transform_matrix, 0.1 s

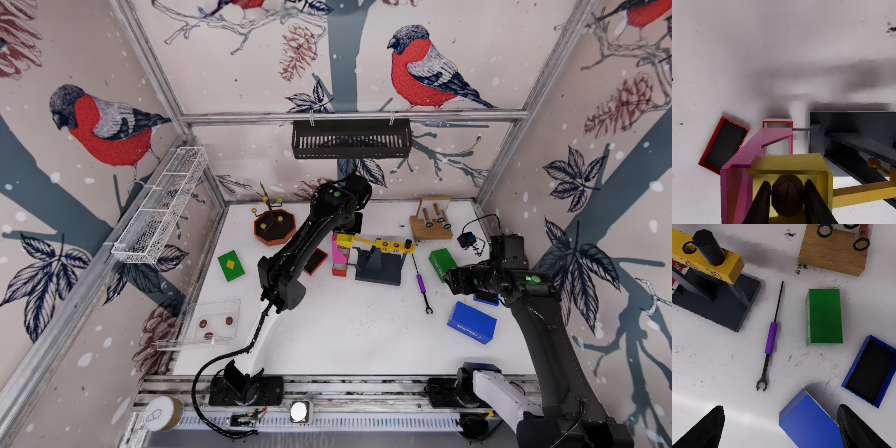R 255 -292 216, 55 15 -82, 27 -96 0, 76. L 433 22 199, 37 -5 -93, -15 -99 -1, 21. Camera -121 34 899, 64 2 -77, 1 -100 -2
right matrix: 0.793 0.266 0.549 0.255 0.218 -0.964 0.153 -0.292 0.570 -0.002 -0.822 0.216; gripper: 0.076
left matrix: 0.917 -0.148 0.370 0.433 -0.140 -0.989 -0.048 0.022 0.373 -0.008 -0.928 0.199; gripper: 0.021

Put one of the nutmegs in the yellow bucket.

right matrix: 0.793 0.266 0.548 0.255 0.218 -0.964 0.153 -0.292 0.569 -0.001 -0.822 0.215
left matrix: 0.922 -0.158 0.354 0.433 -0.149 -0.987 -0.053 0.024 0.358 -0.004 -0.934 0.197; gripper: 0.016
